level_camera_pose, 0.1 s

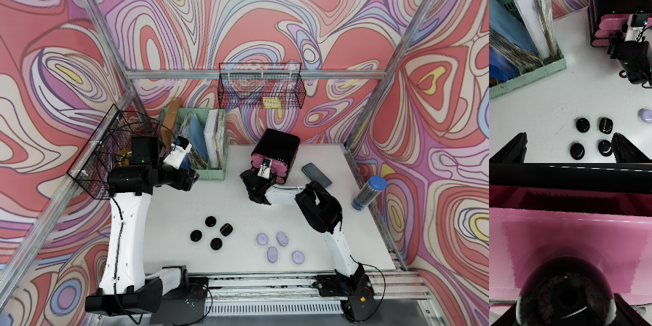R 115 788 605, 40 29 87, 91 -3 -41, 62. L -196 534 407, 30 73 62, 90 0 -44, 73. Camera 881, 0 77 64, 100 0 0
R529697401540529587591497459062 L451634352530573562590500456073

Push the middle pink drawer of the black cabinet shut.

R527696399539528587591500459063 L451634352530573562590500456074
